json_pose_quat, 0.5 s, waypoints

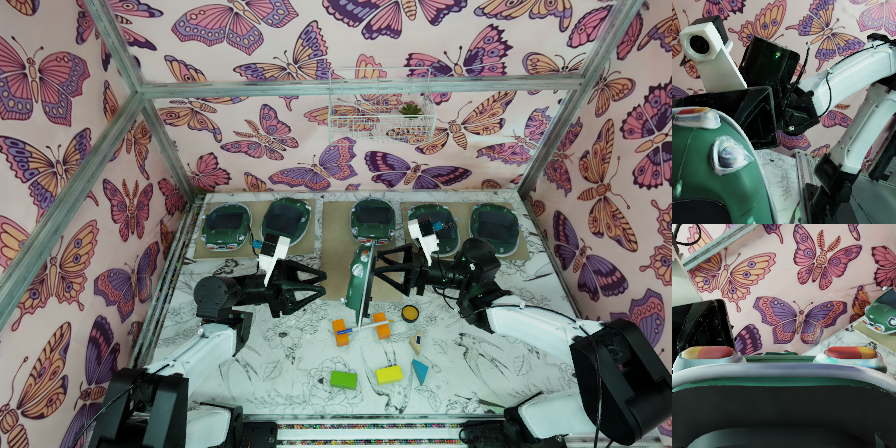R 285 -26 260, 20 98 2, 85 -17 -50, 77. L 216 102 300, 2 -99 12, -93 3 37, 43. Camera -116 61 883, 63 1 -77, -1 -100 -2
{"right": {"position": [0.285, -0.026, 0.260], "rotation": [0.577, -0.639, -0.289, -0.418], "gripper": 0.077}, "left": {"position": [0.216, 0.102, 0.300], "rotation": [0.615, 0.554, -0.367, 0.424], "gripper": 0.043}}

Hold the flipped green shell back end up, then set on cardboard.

{"right": {"position": [0.278, -0.015, 0.296], "rotation": [0.589, -0.579, -0.315, -0.468], "gripper": 0.036}, "left": {"position": [0.216, 0.102, 0.301], "gripper": 0.044}}
